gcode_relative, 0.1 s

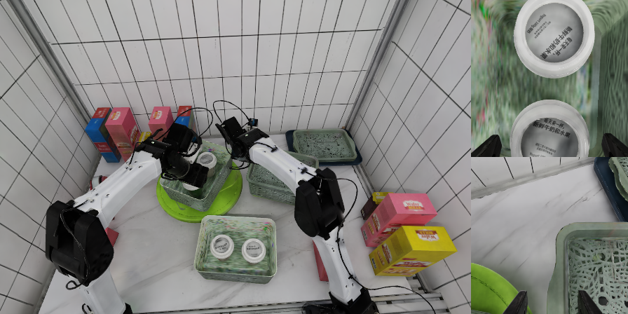R 505 -90 147, 61 -22 -76, -33 -94 1, 44. L 402 114 164, 37 -18 -91, -42 -91 0, 86. Camera -94 -15 818, 66 -2 -75, -6 -100 -2

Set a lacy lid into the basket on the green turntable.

T1 G91 G1 X7.6 Y-14.7 Z2.6 A-0.2 B0.0 C0.6 S44.0
T2 G91 G1 X-0.2 Y6.2 Z10.9 A-0.6 B-1.2 C-1.8 S86.5
